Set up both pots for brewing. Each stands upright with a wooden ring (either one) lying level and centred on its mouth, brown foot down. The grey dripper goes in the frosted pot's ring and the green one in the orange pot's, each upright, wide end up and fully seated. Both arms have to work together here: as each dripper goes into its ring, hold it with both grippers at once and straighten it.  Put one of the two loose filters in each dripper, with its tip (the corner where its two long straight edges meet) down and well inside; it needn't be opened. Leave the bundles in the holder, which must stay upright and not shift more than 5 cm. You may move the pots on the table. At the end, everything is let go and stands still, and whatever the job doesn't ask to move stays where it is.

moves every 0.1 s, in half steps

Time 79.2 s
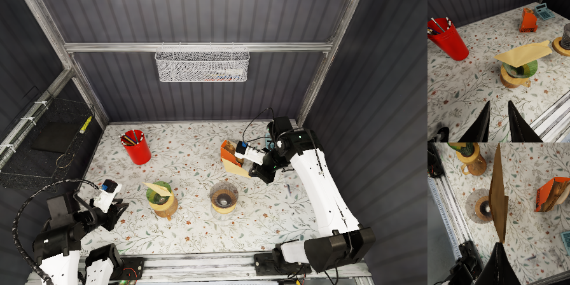C551 R532655342455588513540506592001 L423670325538563568587500451028

R483504453498514495500
R483516459498516495500
R478524456496514494500
R479514464500512496500
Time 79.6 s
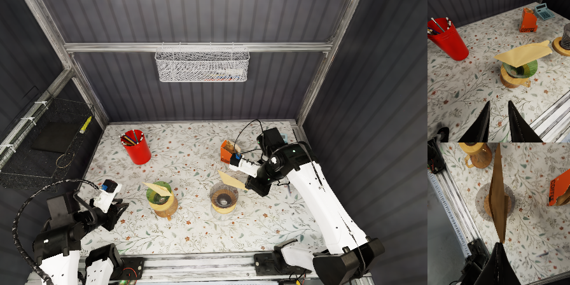C551 R529659334460591510543509590001 L423670325538563568587500451028

R485504482503512497500
R489500489503512499500
R493500491503512499500
R493498491504510500500
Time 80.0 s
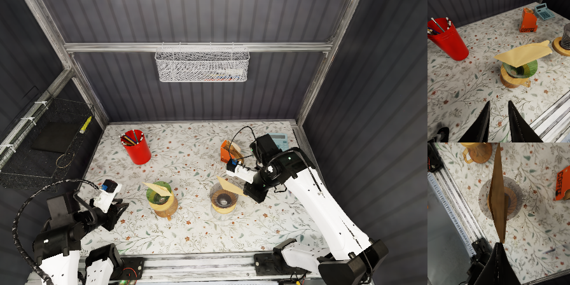C551 R528662329465593509548509587000 L423670325538563568587500451028

R493496491504508500500
R493494491504506501500
R492494493504506501500
R493496491502506501500
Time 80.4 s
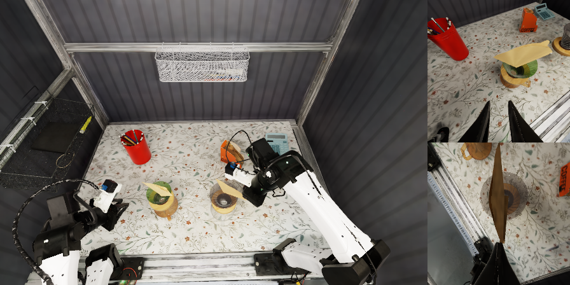C551 R527663327468594509550509586000 L423670325538563568587500451028

R494494493
R496492499505504504500
R497490501505502504500
R497488503507500505500
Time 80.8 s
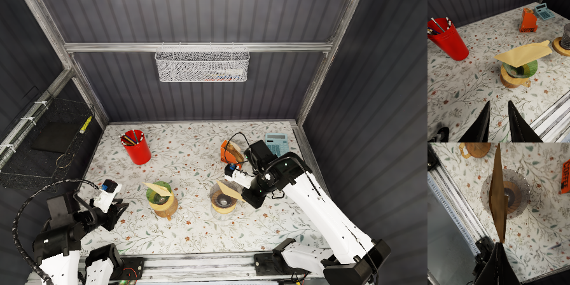C551 R527664326469595509552509585000 L423670325538563568587500451028

R494488504507500505500
R494488504507500505500
R494488504504500506500
R496490505505498504500
